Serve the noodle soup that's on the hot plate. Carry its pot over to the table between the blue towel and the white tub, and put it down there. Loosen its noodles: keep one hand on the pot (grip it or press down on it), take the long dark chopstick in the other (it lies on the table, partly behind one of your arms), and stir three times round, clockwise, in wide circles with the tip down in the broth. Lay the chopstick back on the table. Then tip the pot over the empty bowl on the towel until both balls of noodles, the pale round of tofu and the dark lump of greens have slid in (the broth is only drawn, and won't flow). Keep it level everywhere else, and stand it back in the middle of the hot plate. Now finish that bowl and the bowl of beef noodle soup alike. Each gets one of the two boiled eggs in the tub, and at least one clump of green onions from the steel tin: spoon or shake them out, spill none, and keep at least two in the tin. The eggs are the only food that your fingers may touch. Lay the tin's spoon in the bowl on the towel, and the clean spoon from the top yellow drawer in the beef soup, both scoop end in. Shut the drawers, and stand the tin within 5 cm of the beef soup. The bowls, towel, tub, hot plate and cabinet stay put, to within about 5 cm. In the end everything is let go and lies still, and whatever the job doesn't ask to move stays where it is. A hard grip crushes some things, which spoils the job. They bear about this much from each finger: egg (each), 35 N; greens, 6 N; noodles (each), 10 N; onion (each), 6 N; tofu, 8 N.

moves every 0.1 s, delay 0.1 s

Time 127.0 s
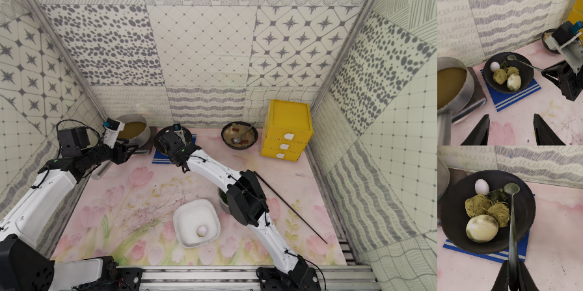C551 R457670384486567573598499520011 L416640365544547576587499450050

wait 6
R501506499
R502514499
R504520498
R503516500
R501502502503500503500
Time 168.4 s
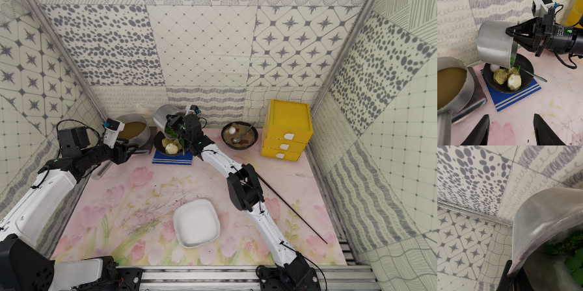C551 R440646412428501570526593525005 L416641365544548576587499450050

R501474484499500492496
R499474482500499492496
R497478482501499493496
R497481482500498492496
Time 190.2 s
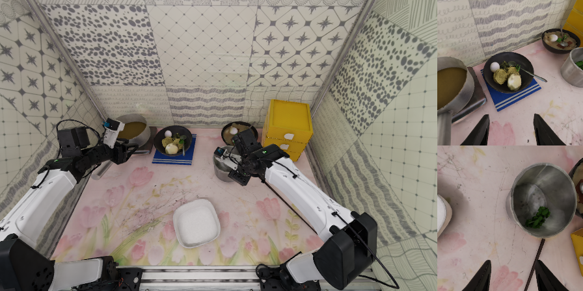C551 R515658343480591536551478583049 L416641365544548576587499450050

hold
hold
hold
hold
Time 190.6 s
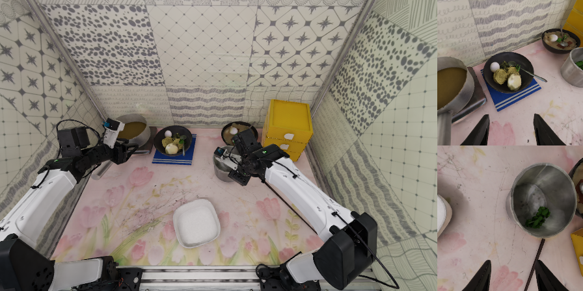C551 R515658343480591536551478583049 L416641365544548576587499450050

done
